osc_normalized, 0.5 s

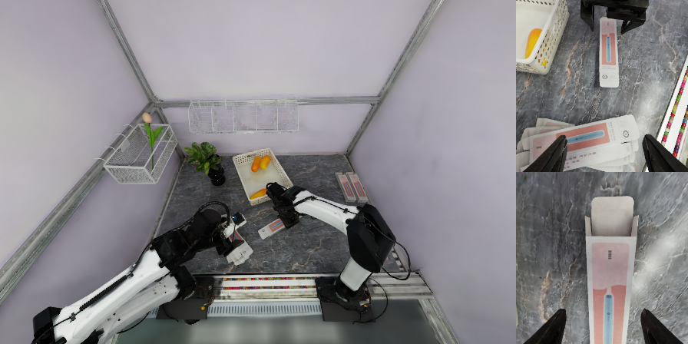R 273 -100 66, 17 -7 -98, -86 -50 -11, 72. L 159 110 163, 36 -58 -73, -86 -52 0, 67. Camera -47 22 791, 64 1 -77, 1 -100 0

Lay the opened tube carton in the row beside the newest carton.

[-0.002, 0.020, -0.006, -0.002, -0.003, -0.001, -0.61, -0.006, 0.018, 0.009, -0.006, -0.009, 0.004, -0.47]
